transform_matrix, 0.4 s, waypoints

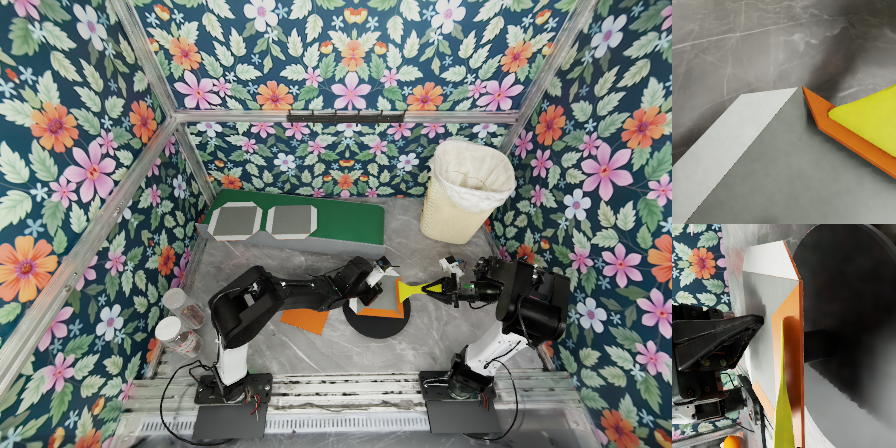R 237 -248 114, 22 90 -37, -7 -36 -93, 7. L 272 -110 89, 41 -68 -61, -86 -51 0, 0. Camera -146 42 898, 64 -2 -77, -2 -100 1
right matrix: 0.974 -0.068 0.217 0.237 -0.227 -0.363 0.904 -0.248 0.018 -0.929 -0.369 0.114; gripper: 0.007
left matrix: 0.309 -0.860 0.406 0.272 -0.526 -0.510 -0.680 -0.110 0.792 -0.003 -0.610 0.089; gripper: 0.000

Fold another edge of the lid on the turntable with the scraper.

right matrix: 0.968 -0.051 0.246 0.259 -0.245 -0.409 0.879 -0.250 0.056 -0.911 -0.408 0.116; gripper: 0.000
left matrix: 0.327 -0.856 0.401 0.268 -0.540 -0.517 -0.664 -0.108 0.775 0.001 -0.632 0.077
